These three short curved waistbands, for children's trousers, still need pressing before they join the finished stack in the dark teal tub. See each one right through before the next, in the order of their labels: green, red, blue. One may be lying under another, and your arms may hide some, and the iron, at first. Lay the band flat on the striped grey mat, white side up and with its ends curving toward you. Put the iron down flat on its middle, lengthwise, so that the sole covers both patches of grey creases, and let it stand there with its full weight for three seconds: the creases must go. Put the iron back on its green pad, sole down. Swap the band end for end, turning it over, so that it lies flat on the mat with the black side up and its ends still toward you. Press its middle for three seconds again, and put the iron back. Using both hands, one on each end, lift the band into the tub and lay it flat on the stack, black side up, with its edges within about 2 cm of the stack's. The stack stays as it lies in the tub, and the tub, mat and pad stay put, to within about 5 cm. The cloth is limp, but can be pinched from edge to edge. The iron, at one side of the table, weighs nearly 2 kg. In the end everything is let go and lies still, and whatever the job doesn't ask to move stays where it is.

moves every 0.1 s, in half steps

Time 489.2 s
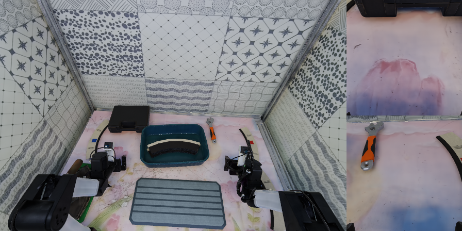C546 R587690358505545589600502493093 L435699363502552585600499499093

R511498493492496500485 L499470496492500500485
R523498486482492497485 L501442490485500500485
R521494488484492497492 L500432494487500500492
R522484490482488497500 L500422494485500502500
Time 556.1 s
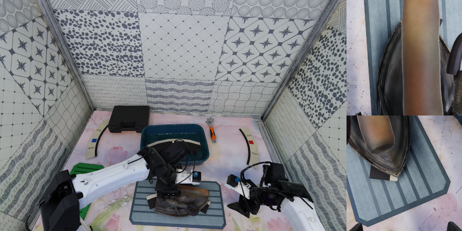C546 R566678307445580523542502591078 L516678317543590500490504401074

L446530473487498529500
L446530473487498529500
L450528474488498526500
L457524478489498522500
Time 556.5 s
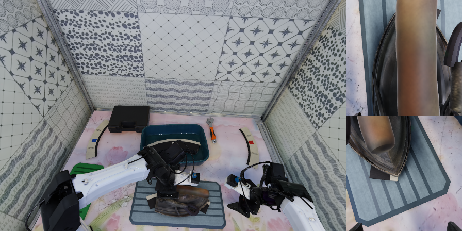C546 R566678307445580523542502591078 L513679316539592499490503401075

L465520478490500518500
L468518482492500525500
L471516487494500532500
L480510492497500524500
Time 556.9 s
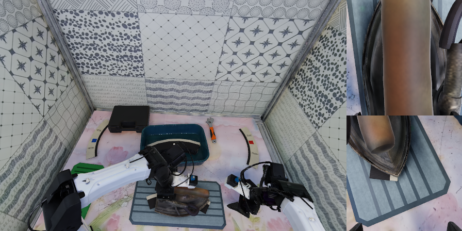C546 R566678307445580523542502591078 L509680314528596496490499400075

L491506495497500516500
L493506496498500508500
L497504497
L501504498
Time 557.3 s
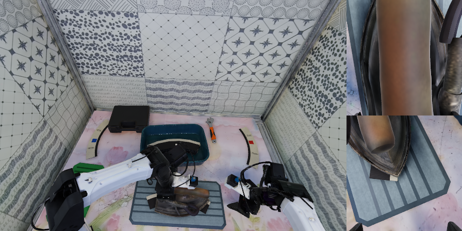C546 R566678307445580523542502591078 L508681314525597497490499400075

L503502499
L503502499
L503502499
hold
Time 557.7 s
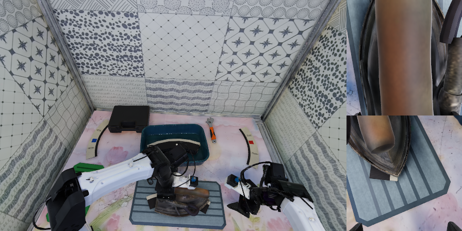C546 R566678307445580523542502591078 L508681314524597496490498401075

hold
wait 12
L502500501500500500460
L502500501500500500460
L501500498500500500460
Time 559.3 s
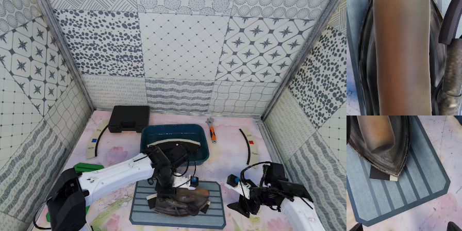C546 R566678307445580523542502591078 L508681314524597495490498401035

L500500500500500500464
L499500502500498500468
L499500502500498500468
L499500502500498500468
L507476504504498495490
L513454506505500489490
L522426511508500482490
